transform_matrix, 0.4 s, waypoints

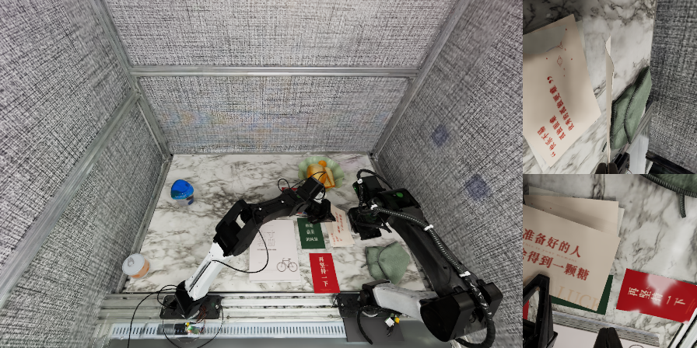R 202 -263 181, 15 1 -99, -97 -17 -15, 0. L 289 -226 97, -14 -81 -57, -4 -57 82, 1. Camera -128 68 889, 64 -1 -77, -1 -100 0
right matrix: 0.169 -0.975 0.147 0.202 -0.986 -0.169 0.013 -0.263 0.012 -0.148 -0.989 0.181; gripper: 0.000
left matrix: 0.989 -0.043 -0.140 0.289 -0.139 -0.570 -0.810 -0.226 -0.045 0.820 -0.570 0.097; gripper: 0.001

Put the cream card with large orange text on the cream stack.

right matrix: 0.170 -0.967 0.190 0.197 -0.985 -0.167 0.032 -0.271 0.001 -0.192 -0.981 0.199
left matrix: 0.991 -0.052 -0.123 0.290 -0.131 -0.546 -0.827 -0.240 -0.024 0.836 -0.548 0.075; gripper: 0.000
